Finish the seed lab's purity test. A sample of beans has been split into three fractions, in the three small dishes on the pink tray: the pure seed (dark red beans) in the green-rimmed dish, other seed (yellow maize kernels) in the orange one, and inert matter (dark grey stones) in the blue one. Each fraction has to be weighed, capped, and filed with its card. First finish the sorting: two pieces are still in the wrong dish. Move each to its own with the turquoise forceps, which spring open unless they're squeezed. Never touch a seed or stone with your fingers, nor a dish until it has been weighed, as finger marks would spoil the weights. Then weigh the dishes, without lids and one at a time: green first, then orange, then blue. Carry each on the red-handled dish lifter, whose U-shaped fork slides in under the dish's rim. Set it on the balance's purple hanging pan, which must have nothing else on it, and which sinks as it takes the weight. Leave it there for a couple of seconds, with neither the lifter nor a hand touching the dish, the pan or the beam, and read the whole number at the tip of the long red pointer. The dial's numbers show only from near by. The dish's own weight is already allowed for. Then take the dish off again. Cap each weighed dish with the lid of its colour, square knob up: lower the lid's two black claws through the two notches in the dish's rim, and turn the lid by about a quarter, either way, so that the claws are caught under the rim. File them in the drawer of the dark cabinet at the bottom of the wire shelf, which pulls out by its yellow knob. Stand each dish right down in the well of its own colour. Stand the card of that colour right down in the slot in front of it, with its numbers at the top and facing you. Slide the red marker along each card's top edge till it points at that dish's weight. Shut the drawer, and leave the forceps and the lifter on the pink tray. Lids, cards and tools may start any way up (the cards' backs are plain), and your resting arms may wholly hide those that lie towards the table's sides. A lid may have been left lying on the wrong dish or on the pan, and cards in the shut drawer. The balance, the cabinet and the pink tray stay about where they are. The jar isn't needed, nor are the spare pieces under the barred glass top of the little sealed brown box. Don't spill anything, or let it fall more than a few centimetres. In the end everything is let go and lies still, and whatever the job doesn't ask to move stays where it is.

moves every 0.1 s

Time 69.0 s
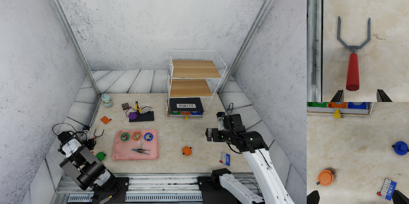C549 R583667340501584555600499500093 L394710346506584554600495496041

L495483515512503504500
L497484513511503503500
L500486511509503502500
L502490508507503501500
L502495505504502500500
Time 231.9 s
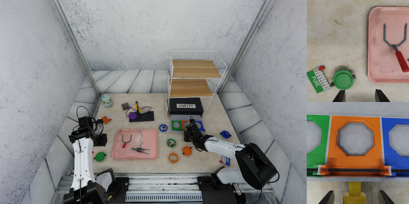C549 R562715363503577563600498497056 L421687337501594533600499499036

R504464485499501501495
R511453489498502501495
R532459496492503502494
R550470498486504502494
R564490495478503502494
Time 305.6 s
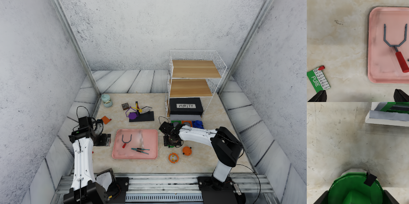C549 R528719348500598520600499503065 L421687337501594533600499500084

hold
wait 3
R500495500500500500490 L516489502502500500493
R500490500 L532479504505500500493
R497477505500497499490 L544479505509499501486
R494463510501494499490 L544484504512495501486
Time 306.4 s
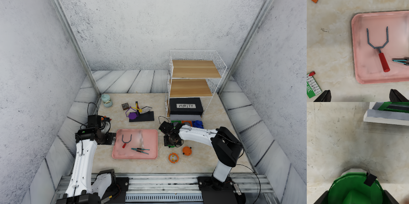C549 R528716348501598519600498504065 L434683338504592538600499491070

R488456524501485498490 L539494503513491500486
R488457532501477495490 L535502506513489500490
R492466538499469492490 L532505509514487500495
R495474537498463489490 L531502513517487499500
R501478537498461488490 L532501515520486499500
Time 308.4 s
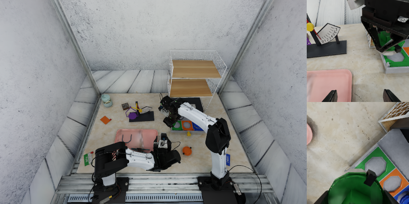C549 R529696375501598520570485569064 L513696349503525597600506495057

R500498500 L528486508516496496500
L527487507514496496500
L527486506513496495500
L527488505512496496500
L526491506512496496500
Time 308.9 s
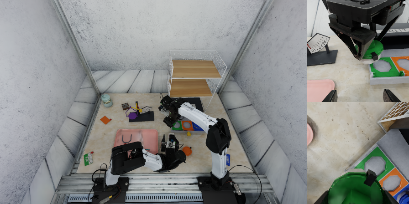C549 R529695375501598521570485569064 L524697352503512599600506496057

L526492507511496497500
L527493514510496497500
L528492521510497496500
L518491518507497496500
L505492512505497497500
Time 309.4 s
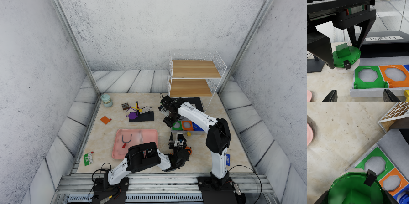C549 R529695375501598521570485569064 L536698356503502600600505497057

L499491504503498498500
L500494501502499498500
L500497501
hold
hold
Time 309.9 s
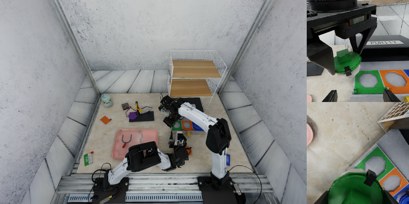C549 R529695375501598521570485569064 L536695357502500600600504498057

hold
L498502501
L498502500
L498501500
L498501500
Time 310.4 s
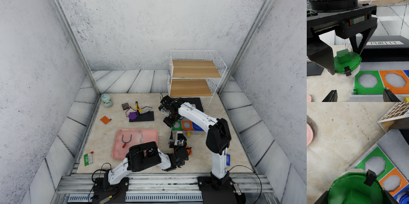C549 R529695375501598521570485569064 L536695357502500600600503498057

hold
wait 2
L502501506500502500500
L504501512500504500500
L505501516500504500500
L506500516500504500500
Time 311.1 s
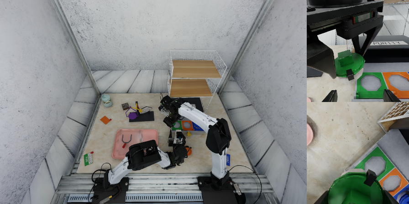C549 R529695375501598521571485569064 L535696361501500600600504499057

L508498512500504499500
L509498507500504499500
L507499506500504500500
L505500507500503501500
L503501508
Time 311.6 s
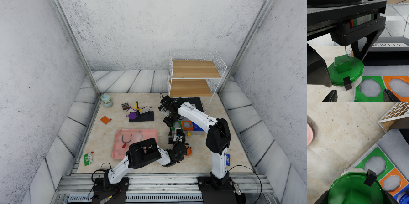C549 R529695375501598521571485569064 L535696364502500600600503498057

L502500509
L504499506500503500500
L505499503500503500500
L506499501500503500500
L506499500500503500500
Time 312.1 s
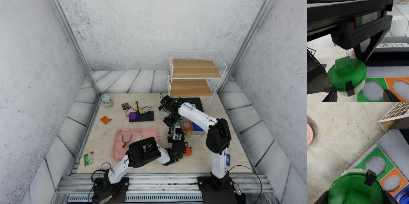C549 R529695375501598521571485569064 L534696366501500600600503499057

L506499500500503500500
L506498500500503500500
L505499500
L503499500
hold
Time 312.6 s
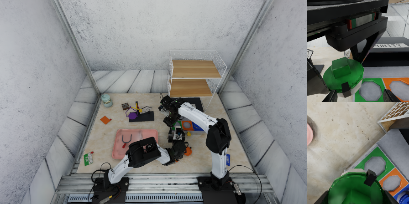C549 R529695375501598521571485569064 L535696366503500600600503497057

hold
R500500500500513503490
R500500500500526505490
R500500500499537508490
R500500500499542509490
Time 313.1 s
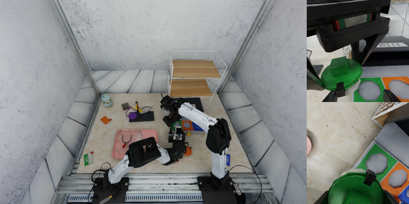C549 R528695376501598521585488551064 L536696366504500600600503496057

R500500500499545510490
R500500500500546509490
R500500500500547509490
R500500501500547510490
R498500500500547511490
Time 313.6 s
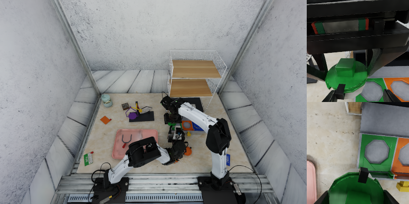C549 R530695375504598520600497499064 L535696367502500600600503498057

R496499501500548512490 L502499499
R496500501500548512490 L503499499
R494500501500548513490 L505499497
R492499503502548514490 L505499497
R489498505503548514490 L506499497
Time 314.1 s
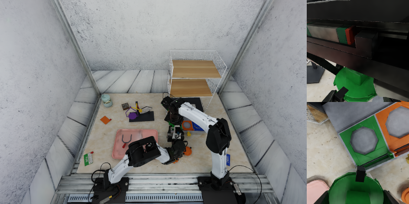C549 R533696374507598517584503446064 L534696368501500600600504499057

R487498508504535513490 L506499497500503500500
R485498507504524511490 L505499497
R486498506502512509490 L503499498
R487498504502506507490
R487499504501502506490
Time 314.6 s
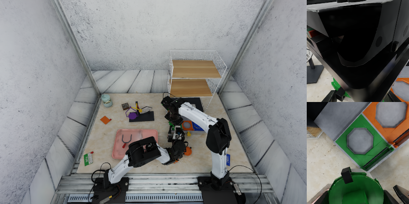C549 R533695375507598518568509427064 L535696367503500600600504497058

R487499504501501506490
R487498504501500506490
R487498504501499505490
R488498504501499505490
R489499503501499505490
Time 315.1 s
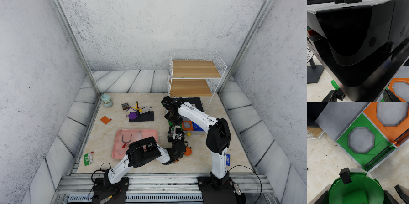C549 R532695375506598519567510426064 L534696367502500600600504498058

R490499503501499504490 L502499500
R492499502501499503490 L503499500
R493499502 L503499500
R498500499
R509503496498500496490 L497499502
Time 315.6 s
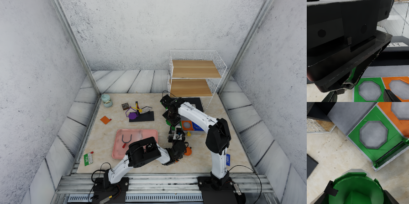C549 R528694377499598521566517427064 L536696366504500600600504496058

R509503496498500496490 L497499502
R508503496498500496490 L497499502
R508503496498500496490 L497499502
R508503496498500496490 L497499502
R507503497498500496490 L497499502
R507503497499500497490 L497499502
R506502497499500497490 L497499489
R506502497499500497490 L497499476
R506502497499500497490 L486497465498499499500
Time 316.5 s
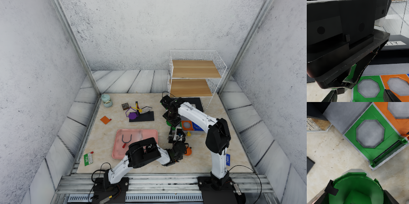C549 R528695375500598519567514427064 L537696363507501600600505493057

R504501500 L474496459497497499500
R509485493502497498490 L460495469495494498500
R515469482502494497490 L452497483493491499500
R523462466502487496490 L450503491492490501500
R530456454504481495490 L450506494492490502500
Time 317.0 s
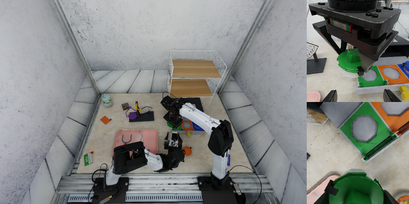C549 R530690369500598518572513432064 L528691352512508599599499488057

R540468455504476493490 L451510495492491504500
R546483464504472491490 L452511495492491505500
R539505498504470490490 L452510496491492505500
R529518528504468489490 L452508496491492505500
R515524553505467491490 L450509496491493506500
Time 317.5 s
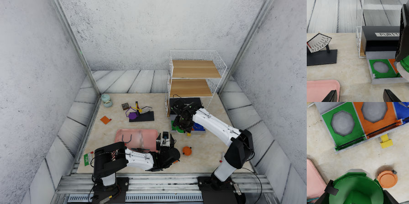C549 R543688361501598518591506460064 L516689349511521597599497490057

R504528562506466491490 L449509496490493507500
R496528563506468492490 L447510496489493508500
R492523565507471495490 L445508496488493508500
R494520555509480497490 L442508495486494508500
R497520543509487499490 L439509494485494509500
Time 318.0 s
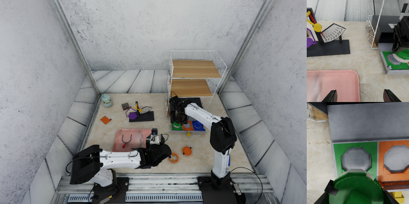C549 R541703380502598519600499492064 L501687348510537592599494492057

R499517527509493500490 L436509493483495509500
R501516518508496501490 L434511491481496510500
R503511513507499501490 L429511490478496511500
R503504512506500500490 L426511488476497512500
R503497512505501501490 L424511487474498513500
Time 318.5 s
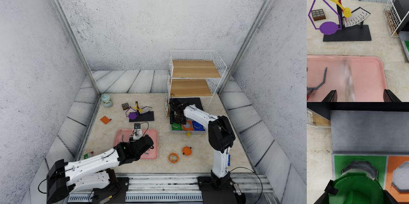C549 R541709383500597523600500497064 L477685346507559580600491497057

R503495511505501500490 L426508485473500512500
R505496509504501500490 L433505485475502511500
R505496508503501500490 L440505485476504510500
R505496507503501499490 L448506484477506510500
R504497504 L453505485479507509500
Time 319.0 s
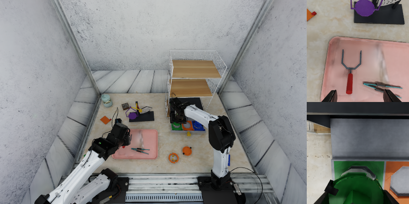C549 R541709385500597525600501496064 L451683343502580561600493505057

R501497503 L456504486481508508500
R500498501 L456504487482508507500
R500498500 L454505489482508507500
R499498500 L453505489483508506500
R499498500 L451513489484509506500
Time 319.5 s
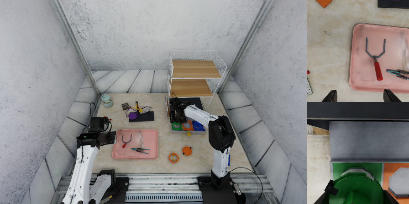C549 R542709386501597526600500496064 L431682339501590544600496507057

R499498500 L451520488485509505500
R499498500 L467518491489509505500
L484512494493509505500
L495506497495508504500
L495504496496504504500
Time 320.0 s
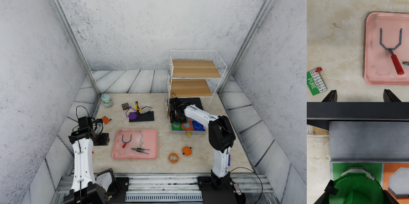C549 R542709386501597526600500496064 L423686338503593536600496501057

L494504496496502504500
L493504496496501504500
L493504497496500504500
L494504497497499504500
L495502498498498503500
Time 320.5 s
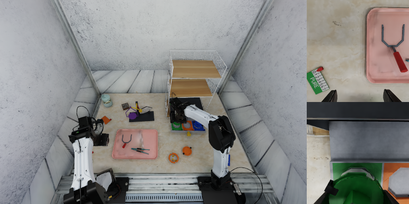C549 R542709386501597526600500496064 L422687337502594533600499499057

L496501499
hold
hold
hold
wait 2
R500502499497500500490
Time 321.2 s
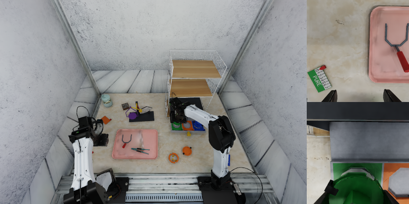C549 R542708386501596526600500496064 L421687337500594533600500500057

R500505497494500499490
R499507496493500498490
R500512495493500498490
R501518493492500498490
R502519492493500498490
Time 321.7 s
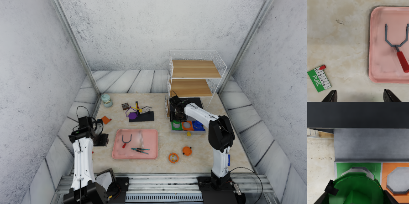C549 R541706386501597525600500496064 L421687337500594533600500500057

R501518494494500499490
R500516495495500499490
R500514496495500499490
R501510497497500499490
R500504498
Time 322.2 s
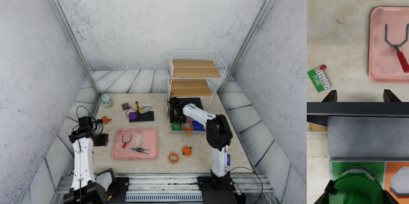C549 R541710385503598521600498496064 L421687337500594533600500500057

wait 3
R501500499
R502500498
R502500498
R501499498
R501498500
R501498500
R501498500
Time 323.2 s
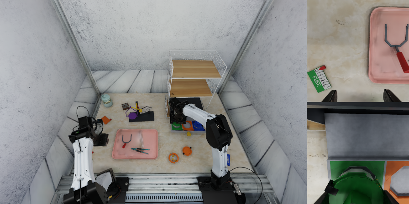C549 R542711384503598520600498496064 L421687337500594533600500500057

R500497500
R500496501
R500496501
R500496501
R500496501
R500497501
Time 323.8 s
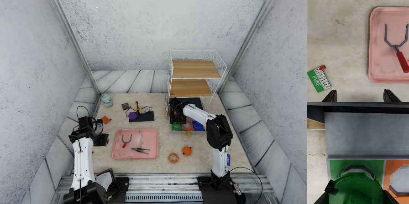C549 R542710384503598520600498496064 L421687337500594533600500500057

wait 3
R500503500499499500490
R501506500498499499490
R500506500
R501509499
R501512499497499499490
R501512499497499498490
R501511499496499498490
R501511499497499498490
R500511499497499499490
R500511500497499499490
R500511499497499499490
R500511499497500499490
R499507500
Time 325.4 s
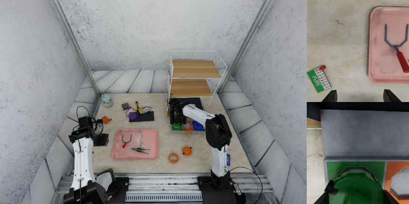C549 R542713384504598518600497497064 L421687337500594533600500500057

R499503501
hold
hold
hold
hold
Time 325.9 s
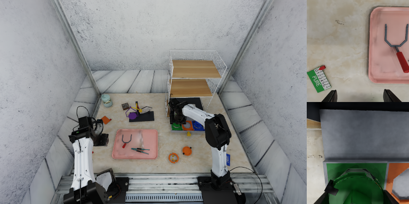C549 R542713384504598518600497497064 L421687337500594533600500500057

hold
hold
R500500500500500500514
R500500500500500500512
R500500500500500500508
hold
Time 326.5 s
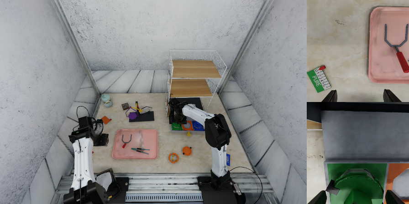C549 R542713385504598518600497497075 L421687337500594533600500500057

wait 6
R500493498
R500485497
R500477496
R500472495
R503465481499506501518
R507458466498511502518
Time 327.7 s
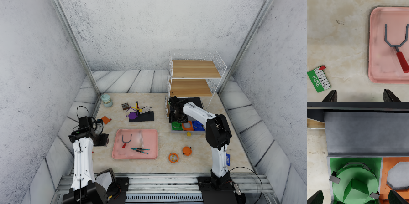C549 R542707383504599516600497494088 L421687337500594533600500500057

R512465448497523505510
R514479433496532506500
R517499424492540506500
R516510425491546506500
R514514430492548506500
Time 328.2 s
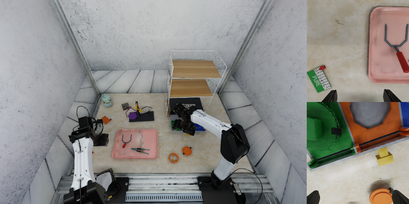C549 R549703358504600507590499456092 L421687337500594533600500500057

R513514432493549506500
R510519440496544505500
R509526445497539504500
R504520466499527503500
R500510485501517502500
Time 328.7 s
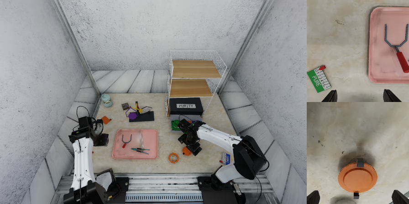C549 R554712336503600497562496422092 L421687337500594533600500500057

R496500500503509503500
R497498500502505502500
R499498498
R501498497
R501498497
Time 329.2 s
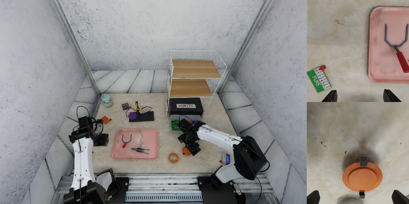C549 R553712336500600499557499418092 L421687337500594533600500500057

R501499497
R501500497
R502501497
R502501498
R502501499
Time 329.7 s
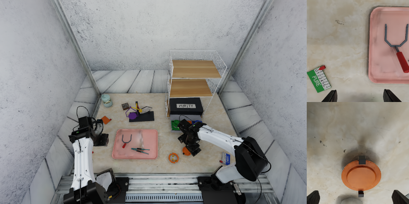C549 R553712336500600499557499418092 L421687337500594533600500500057

hold
hold
R502506498
R503512497
R503515497
R501513501
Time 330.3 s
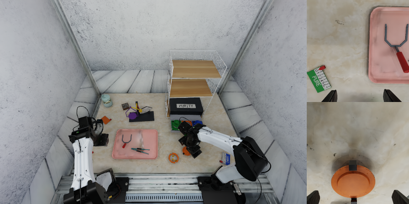C549 R555715333502600497557496418092 L421687337500594533600500500057

R499509504
R498508505503500501500
R497508505
R498509505
R498509505
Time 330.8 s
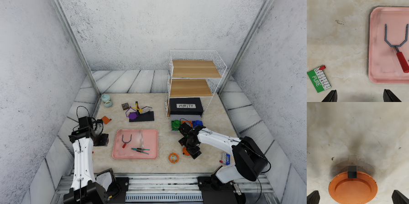C549 R555718333501600499557498418092 L421687337500594533600500500057

R498510504
R499508504
R499506504
R499504504500500500495
R500504503500500500495
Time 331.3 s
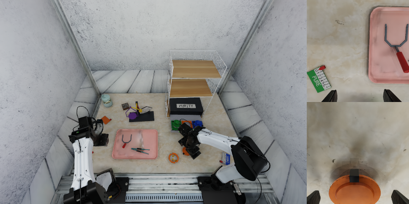C549 R555719334500600499557499418090 L421687337500594533600500500057

R500504503500500499490
R499504502500500499490
R500503502500500499493
R500501502
hold
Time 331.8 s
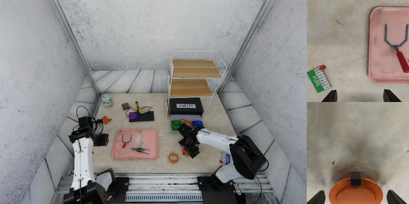C549 R554720334500600499557499418079 L421687337500594533600500500057

hold
hold
R501500501500500500495
R501500501500500500495
R500500501500500500490
R500500500500500500490
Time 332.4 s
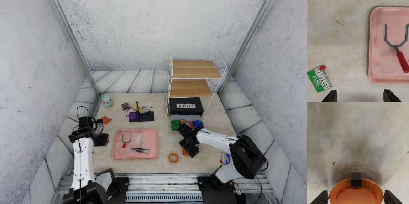C549 R554720334501600499557499418069 L421687337500594533600500500057

R500500500500500500490
R500499500500500500490
R500499500500500500490
R499499500500500500490
R500499500500500500495
